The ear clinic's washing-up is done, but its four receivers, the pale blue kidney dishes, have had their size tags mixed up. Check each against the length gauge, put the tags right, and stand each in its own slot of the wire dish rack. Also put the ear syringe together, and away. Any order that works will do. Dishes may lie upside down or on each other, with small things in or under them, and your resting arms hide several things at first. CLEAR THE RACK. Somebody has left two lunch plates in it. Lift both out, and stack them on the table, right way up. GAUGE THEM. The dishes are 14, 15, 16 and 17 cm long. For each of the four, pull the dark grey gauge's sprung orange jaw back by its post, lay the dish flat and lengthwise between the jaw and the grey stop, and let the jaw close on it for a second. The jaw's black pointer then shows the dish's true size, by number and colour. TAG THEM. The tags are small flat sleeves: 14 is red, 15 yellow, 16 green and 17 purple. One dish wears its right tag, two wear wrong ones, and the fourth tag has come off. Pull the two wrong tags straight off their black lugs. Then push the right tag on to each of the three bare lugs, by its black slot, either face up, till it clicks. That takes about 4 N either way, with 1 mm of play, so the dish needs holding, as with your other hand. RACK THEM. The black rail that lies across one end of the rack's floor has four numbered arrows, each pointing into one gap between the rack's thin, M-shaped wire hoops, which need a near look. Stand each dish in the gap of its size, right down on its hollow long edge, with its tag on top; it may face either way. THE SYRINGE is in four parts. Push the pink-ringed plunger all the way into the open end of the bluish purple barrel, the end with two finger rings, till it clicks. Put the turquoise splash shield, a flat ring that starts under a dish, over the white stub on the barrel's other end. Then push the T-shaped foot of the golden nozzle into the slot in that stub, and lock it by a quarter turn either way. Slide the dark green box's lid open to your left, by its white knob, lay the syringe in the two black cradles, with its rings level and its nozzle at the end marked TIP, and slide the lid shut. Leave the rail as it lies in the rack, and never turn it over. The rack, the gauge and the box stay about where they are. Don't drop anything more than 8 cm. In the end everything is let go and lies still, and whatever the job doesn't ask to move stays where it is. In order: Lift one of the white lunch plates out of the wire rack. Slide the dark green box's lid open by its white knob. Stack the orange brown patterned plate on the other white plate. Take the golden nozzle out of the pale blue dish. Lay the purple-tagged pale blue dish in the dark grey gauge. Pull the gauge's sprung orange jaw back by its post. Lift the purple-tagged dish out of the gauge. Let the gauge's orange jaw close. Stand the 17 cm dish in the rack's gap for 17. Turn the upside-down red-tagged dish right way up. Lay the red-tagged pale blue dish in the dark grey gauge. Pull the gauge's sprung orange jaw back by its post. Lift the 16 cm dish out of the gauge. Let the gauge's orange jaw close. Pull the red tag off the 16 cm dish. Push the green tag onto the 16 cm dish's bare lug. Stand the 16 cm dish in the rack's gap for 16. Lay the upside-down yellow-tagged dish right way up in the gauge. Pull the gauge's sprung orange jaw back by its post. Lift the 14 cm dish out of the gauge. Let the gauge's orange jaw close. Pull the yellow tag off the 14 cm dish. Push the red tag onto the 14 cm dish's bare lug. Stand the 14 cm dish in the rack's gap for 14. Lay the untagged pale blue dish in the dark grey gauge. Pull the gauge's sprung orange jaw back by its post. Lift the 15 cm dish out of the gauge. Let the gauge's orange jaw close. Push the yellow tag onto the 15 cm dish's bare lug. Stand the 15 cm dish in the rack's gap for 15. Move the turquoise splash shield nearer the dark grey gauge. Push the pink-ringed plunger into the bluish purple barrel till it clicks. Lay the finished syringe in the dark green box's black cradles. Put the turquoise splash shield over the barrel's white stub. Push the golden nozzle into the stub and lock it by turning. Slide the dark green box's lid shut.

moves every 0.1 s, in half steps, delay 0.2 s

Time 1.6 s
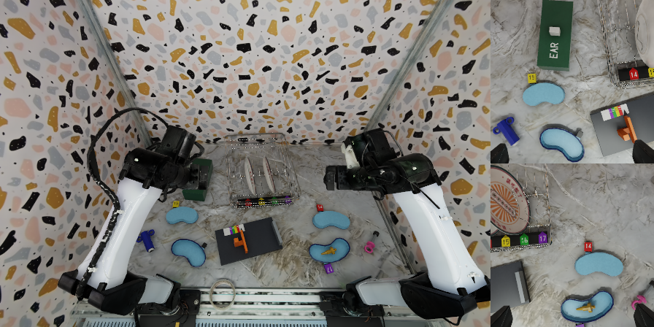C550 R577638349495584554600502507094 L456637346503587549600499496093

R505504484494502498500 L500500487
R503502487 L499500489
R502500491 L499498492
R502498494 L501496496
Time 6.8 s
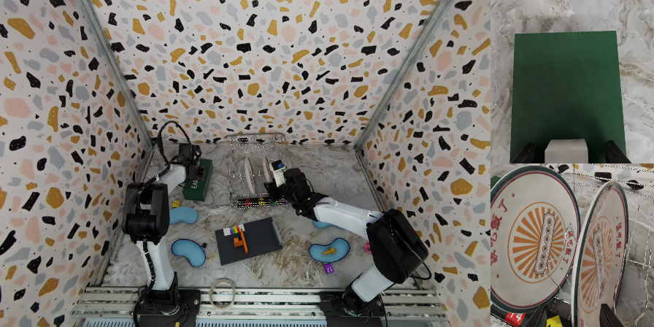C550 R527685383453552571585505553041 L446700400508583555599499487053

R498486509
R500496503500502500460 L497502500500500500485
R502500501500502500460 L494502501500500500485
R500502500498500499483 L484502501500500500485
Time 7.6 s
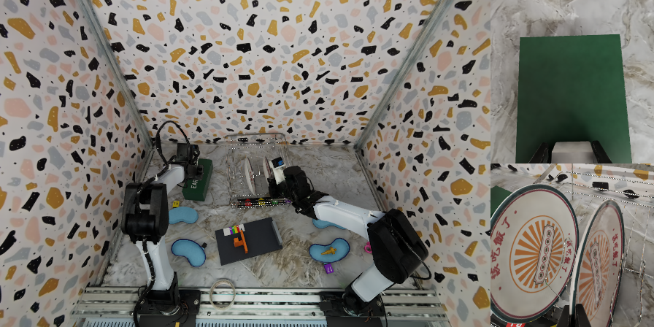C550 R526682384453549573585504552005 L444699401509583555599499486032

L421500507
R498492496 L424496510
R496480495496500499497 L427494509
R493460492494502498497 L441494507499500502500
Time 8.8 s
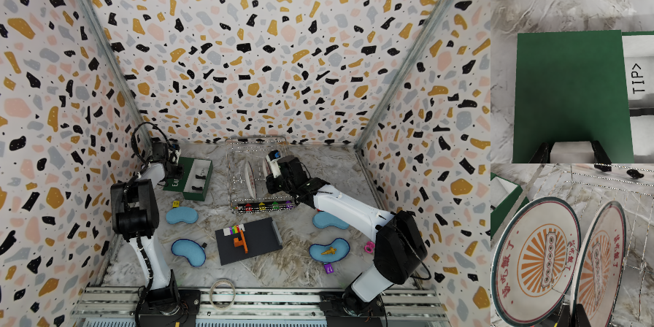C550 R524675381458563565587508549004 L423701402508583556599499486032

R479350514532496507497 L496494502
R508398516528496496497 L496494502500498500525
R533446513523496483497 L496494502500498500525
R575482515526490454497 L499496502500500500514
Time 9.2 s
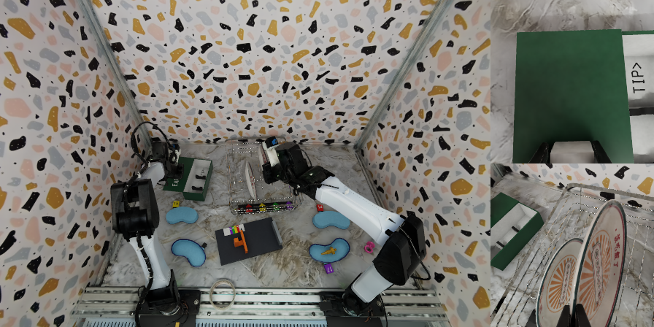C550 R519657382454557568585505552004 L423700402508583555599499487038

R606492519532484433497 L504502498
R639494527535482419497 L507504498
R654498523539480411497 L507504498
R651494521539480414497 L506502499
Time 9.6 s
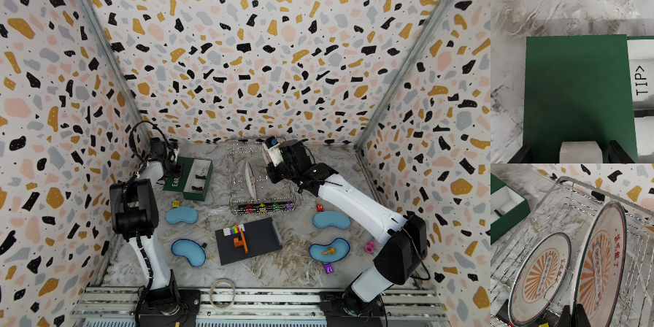C550 R527659384462563568580484559004 L422699403508583555599499487057

R642492522540480419497 L506502499
R635492529540482429497 L504488495
R629490537542484439497 L502474494497500500500
R623488540543486445497 L500456497
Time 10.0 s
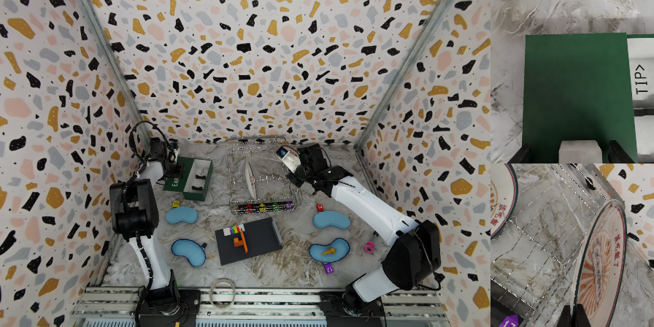C550 R550666387482569570559450564004 L422700403508583555599499487057

R621486543544488450497 L499436504504500501500
R615484544546488454497 L499446504
R611484543546488457497 L500464497
R598492540544488463497 L501472496
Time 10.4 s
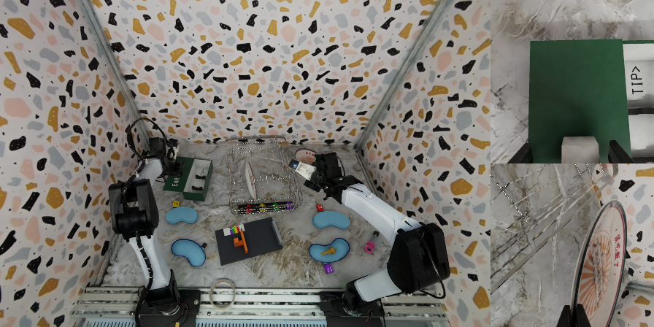C550 R571675390496568573537433564004 L422696403508584554599499487057

R585496541545488469497 L501470498
R571508542540490478497 L503470500
R561524542538492484497 L502468501506500502500
R555538537533494490497 L502470501506500502500
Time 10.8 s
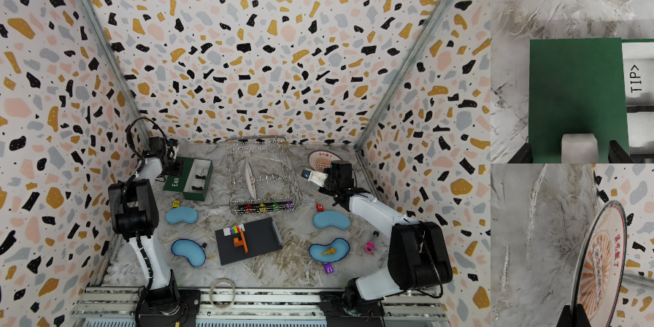C550 R588684393505562578522423560004 L422696402508585553599498487057

R550540534532496492497 L499472502506500502500
R543534523524498496497 L498480503
R535526514517502498497 L498492503
R521494512518500499497
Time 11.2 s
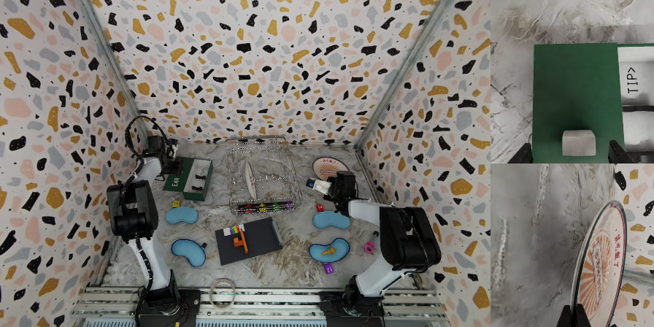C550 R597700395507561579517422560004 L422692402508584554599499487057

R512472514521500499497 L500504500
R506460515523498500497 L500504500
R505460514523498500497 L500504500
R506464512520500500497 L500504500
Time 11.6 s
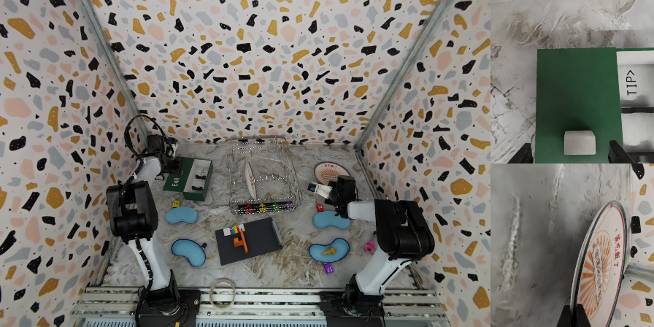C550 R600706395508562578517422560004 L421691403507583555599499488057

R505466509518500499497 L500504500
R505468509516500499497 L500504500
R504468511516500499497 L500504500
R501468511513500500497 L500504500
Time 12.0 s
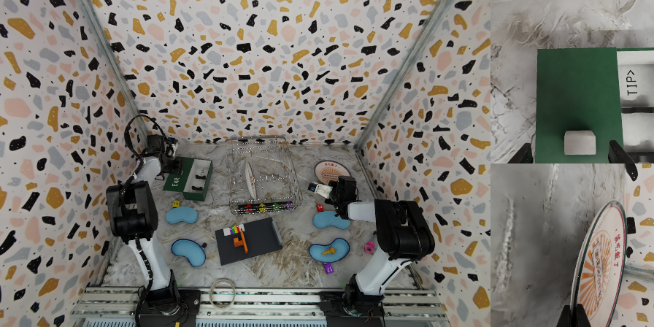C550 R600705395508560580517421558004 L421691403507583555599499488057

R500472510511500499497
R501478506507500501497
R500486503
R499492502 L500504500
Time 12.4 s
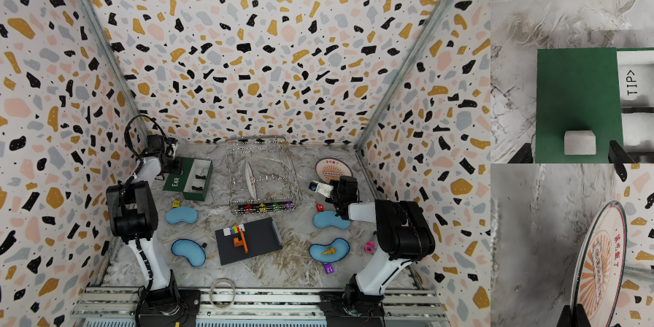C550 R601702396508556582517418554004 L421691403507583555599500488057

hold
R500504497
R500504497
R500504497
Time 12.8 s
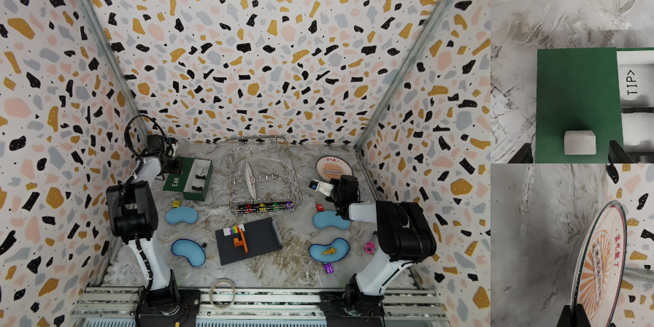C550 R601701397508554584517417553004 L421691403507583555599500487057

R500504497
R500504497
R500504497
R500504497
R501504498
R500504497
R498514506496500499497 L498506486497496498500
R497524513493500499497 L495506471494492498500
R497540523490500497497 L488514427485480496500
R497554533488500496497 L483520385478468493500
R498554532490500497497 L475516344471456492500
R499546524495500496497 L466508329469450491500
R499534517 L463510319466446491495
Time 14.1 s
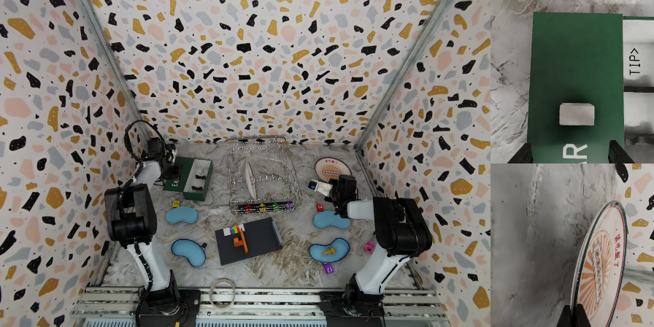C550 R601705398508558581517419556004 L421695393505587549600497494057

R498528519502500497497 L468520313463448489495
R498518519 L473528310460450489500
R499512517 L477530308459452488500
R499510514 L479530306459452488500
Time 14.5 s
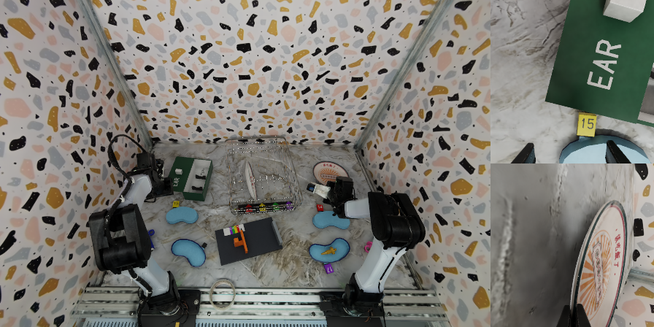C550 R601711399508560580517421558004 L416694368499593537598494518053

R499510514 L483530304457454487500
R499508514500500497514 L487528315459458488495
R501506516500500497506 L493528327460464489495
R501502516500500497510 L497524374471474492500
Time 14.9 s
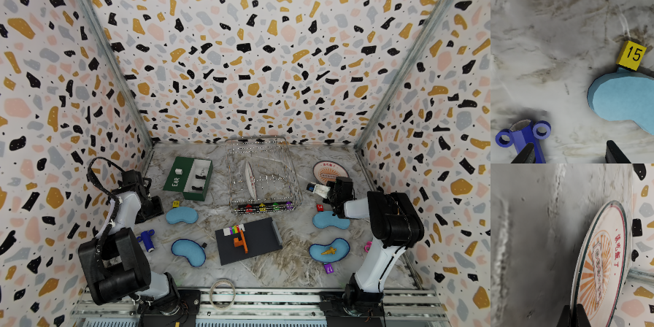C550 R601711399508559580517420557005 L411696342497598521591494541052

R499508507 L498522412481480495500
R498520496491500498500 L503516447486490495500
R499524492488500499500 L508516461488494496500
R495522481488500499500 L510514467490496497500
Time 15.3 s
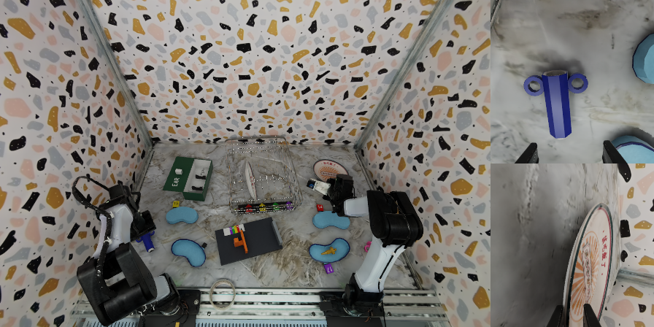C550 R601708403508555583517417553016 L408697327497599512584496553048

R493518469488500499500 L512514469491496495500
R490512454488500499500 L512514469491498495500
R487504439487500500500 L513514470491498495500
R489474433484500501508 L512512474491498495500
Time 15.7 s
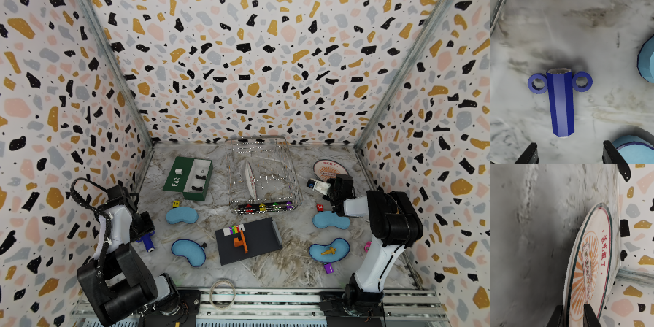C550 R601708402509555583517417553016 L408698326497599512584497555048

R492454433480500500508 L508506483494498498500
R475450422473502512511 L502504491
R453466410463504525508 L501502496
R409484412463510547506
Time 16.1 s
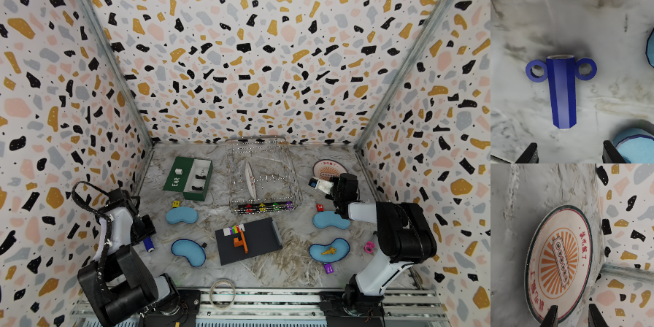C550 R600694397509550586516414549025 L410699323498600508584497555048

R377488420467516568500
R357492427472520582500
R355492433472524588500
R357494437470526588500
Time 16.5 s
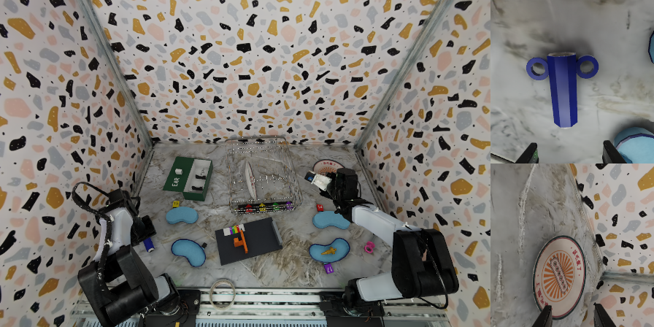C550 R584680390497552585535420549032 L410699323498600508583497555048

R357494440467524585500
R356494441467522585505
R357492442468520584505
R355498446463520583500
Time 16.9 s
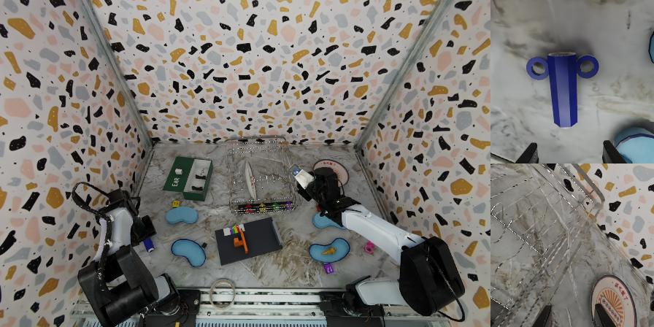C550 R556673383478550584566445551033 L410699322498600508583497555048

R353504451460518581500
R358520458457516575500
R364532460454512568500
R402538470465506541500
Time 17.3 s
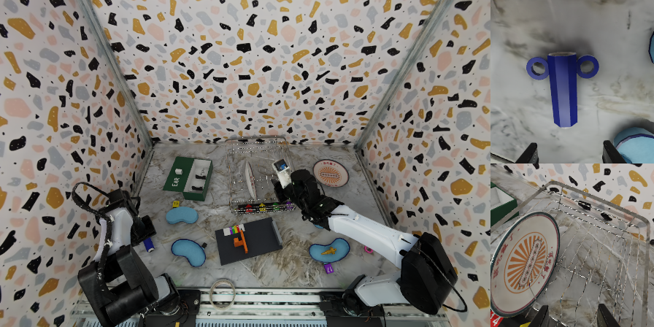C550 R528667375458544580583483553037 L410699322498600508583497556048

R434536477477500517500
R473532486486500502500
R491528493490500497500
R501530496489502494500
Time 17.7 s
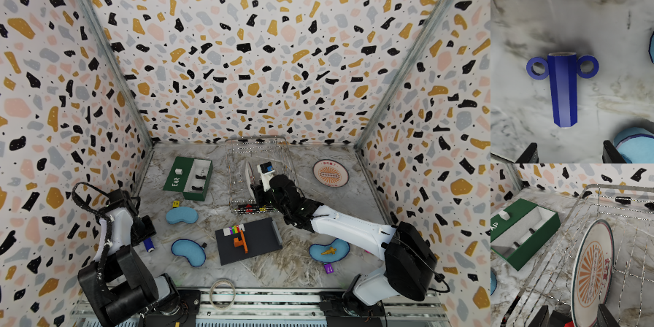C550 R511670370448542574584509553037 L410699322498600508583497556048

R502532497489502491500
R504534495489502491500
R504534495490500490500
R505534494490500490500
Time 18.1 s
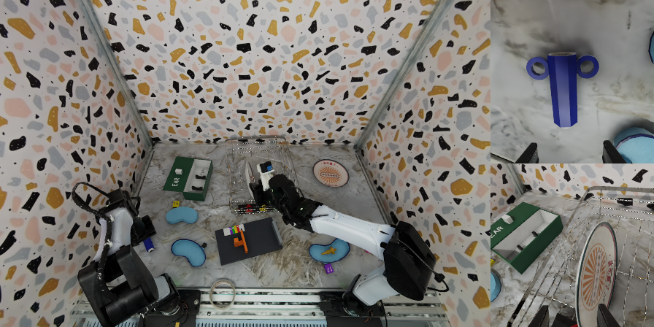C550 R510669370448541575584511553037 L410699322498600508583497556048

R505528494492500491500
R505520494493500492500
R502510497
R501504498
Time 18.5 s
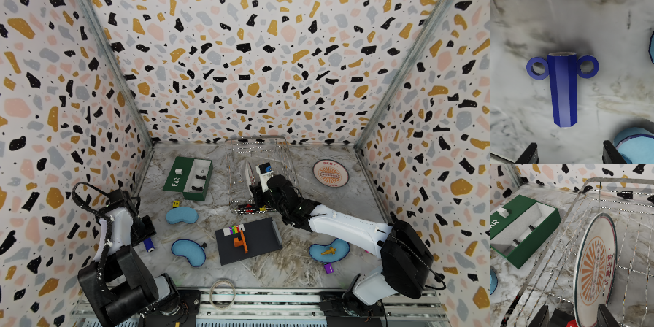C550 R510673370449545573585511552037 L410699322498600508583497556048

hold
hold
hold
R496510505502500501500 L494514505
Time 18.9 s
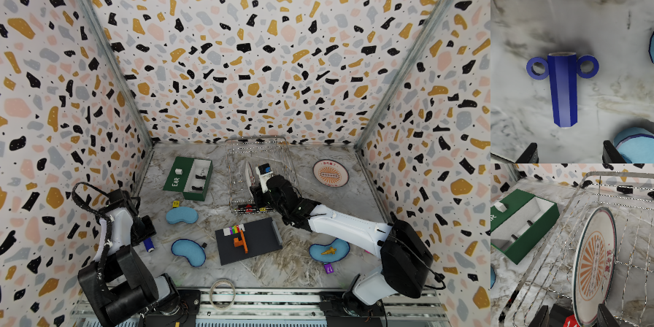C550 R511674369450547573585510552037 L410699322498600508583497556048

R491520511502500504500 L487528507503500502500
R484530523504500505500 L479550514505500504500
R477532533505500506500 L472568519506500505500
R480532532504500505500 L474566523506500505500
R482524529502500504500 L477556523506502505500
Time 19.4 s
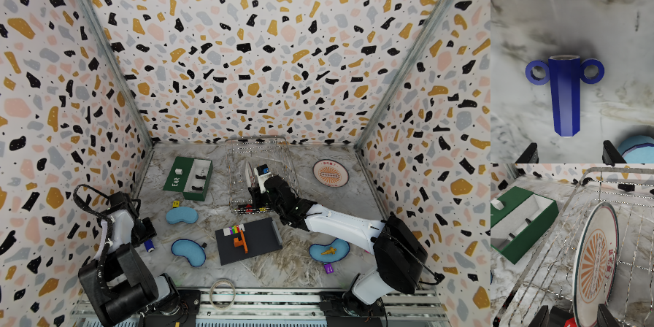C550 R509677371450548572585510552037 L409704322498600508582497557048

R487500523504500505500 L486544515503502502500
R491482518505500506500 L496540502498502499500
R495476514507500508500 L500528497
R499482512505500506500 L498516499
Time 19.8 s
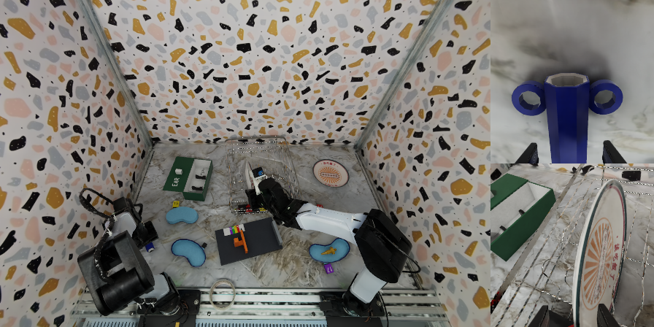C550 R507684373451550571585509552037 L408713323497600509582497557048

R500486510505500506500 L495508504
R501488508504500505500 L495506504
R501490508 L496506502
R501494506 L497506500
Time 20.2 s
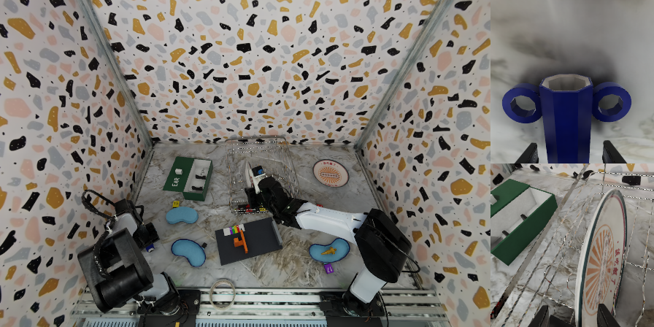C550 R506683374450548572585510552037 L408715323498600508582497557048

R499496502502498501464
R498498499502498501464
R498500499500498500485
hold
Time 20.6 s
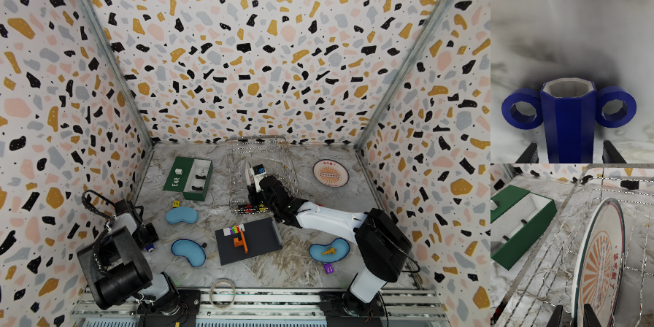C550 R506682375450547573585510552010 L407716323498600507583497556048

hold
hold
R498488496 L502498501500500500468
R496478495497500498497 L502498501500500500468
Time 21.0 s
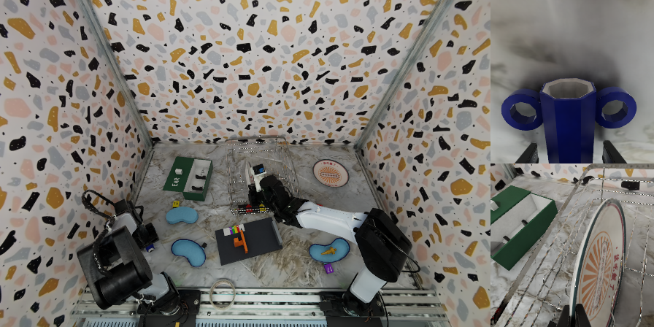C550 R506682375450547573585511552005 L407716323498600507583497556048

R493456492495500496497 L502498501500500500483
R492438491495502494497 L500498500500500500489
R493418492 L500498500500500500489
R491402493 L500498500500500500489
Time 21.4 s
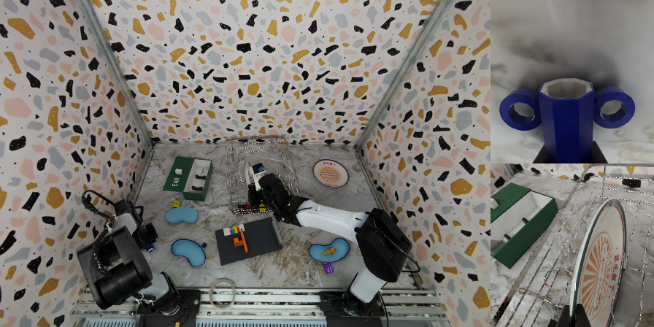C550 R506681375450550571585511552004 L407716323498600507583497556028

R486384495510500497497
R482366496514500498497
R479348501520500500497 L502484497
R477338507525500504497 L505470494498500499490
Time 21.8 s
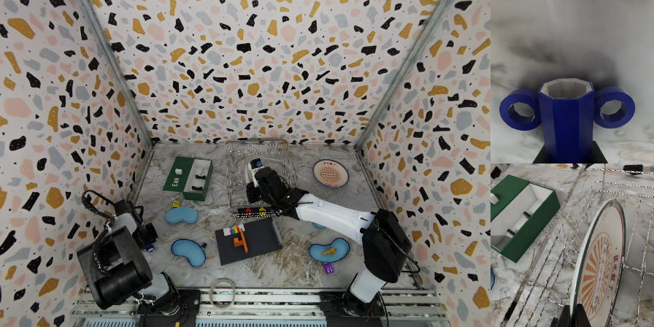C550 R505677373453558566586513549005 L407716323498600507583497556028

R479340514529500508497 L510448490494526498490
R481344518533502510497 L509426492492550497490
R507376523530506498497 L504440501494588498490
R539428525518512481497 L505464504496616499490
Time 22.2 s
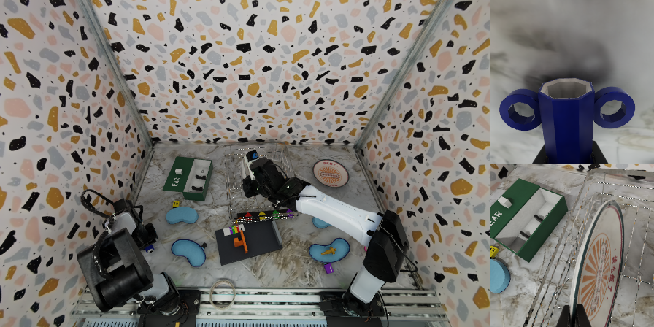C550 R501665372452559565585513551005 L408712322500600505585498552028

R592482531503520447497 L505488506497632500490
R629512537493528421497 L501498511500636500490
R663524548489534403497 L498498519501634498490
R684530547485538392497 L497496520504630498490
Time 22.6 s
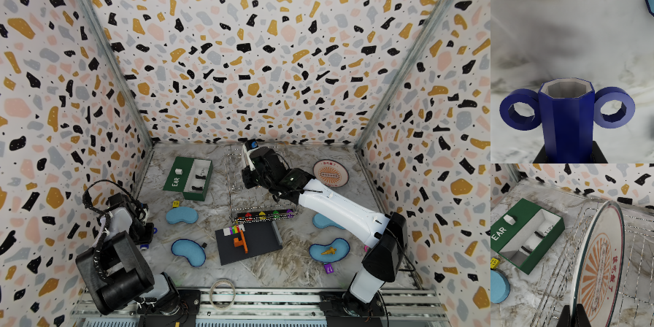C550 R504654375458559569587502550005 L407707322501600503600499504028

R682528543484536397497 L498496519505628496490
R676524541488534402497 L501496516506626495490
R666524543492530413497 L503496512506624495490
R660524546497528422497 L505496514508620493490
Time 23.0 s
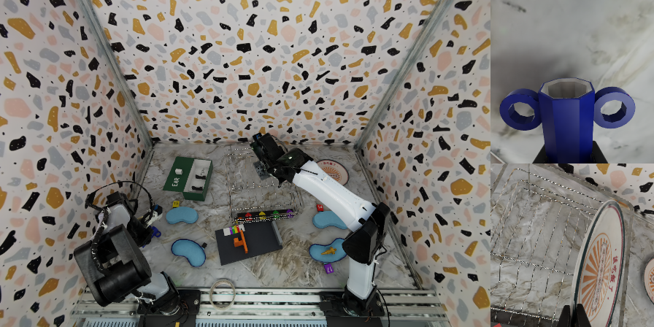C550 R526658384498574567587468538005 L405708324502600501583499445028

R653524551500524432497 L506496512505584494490
R645524554503522437497 L504496511503546492490
R646536553502522438497 L505496506503522492490
R645544552502522436497 L505494506503510492490
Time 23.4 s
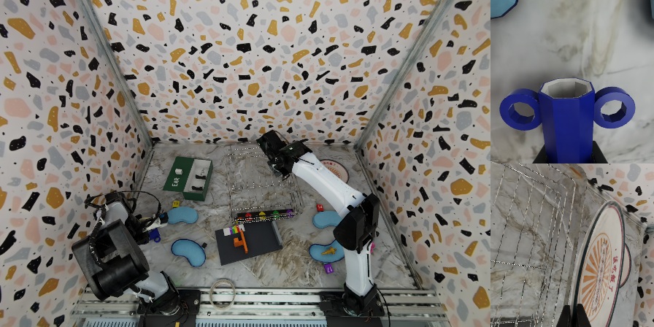C550 R547664392527573562578445530005 L404708326503600501547499412028

R638550547499522439497 L506494505502504494490
R634548543500520442497 L508494506502502494490
R625548539504516450497 L508496506502502494490
R619550536506514454497 L508496506502502494490
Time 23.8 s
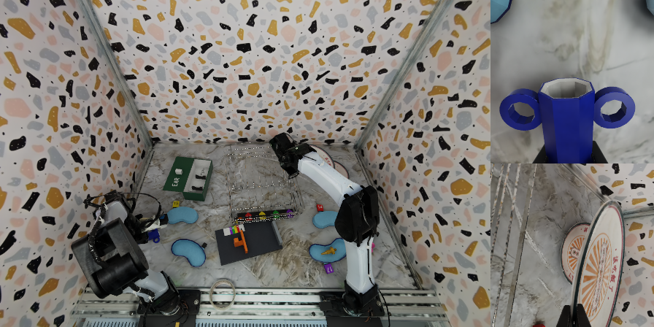C550 R564672399545568558568432526005 L403708327504600501541499409028

R608552533507512462497 L506496505502502494490
R601552533509510466497 L506496502
R586548513502510471497 L504498501
R575542495497512475497
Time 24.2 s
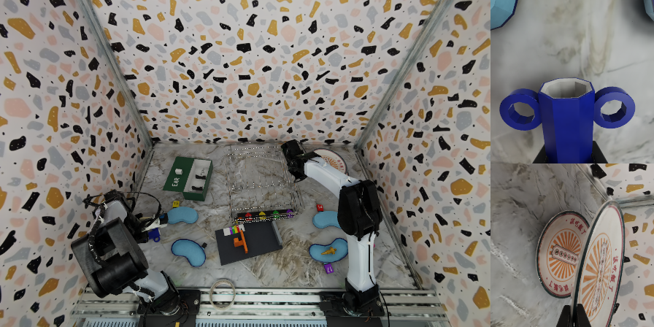C550 R583686406558561554559423525005 L404708327505600501541499409028

R550516488497510478497
R534498489500510480497
R524486488500508480497
R524486488500508480497
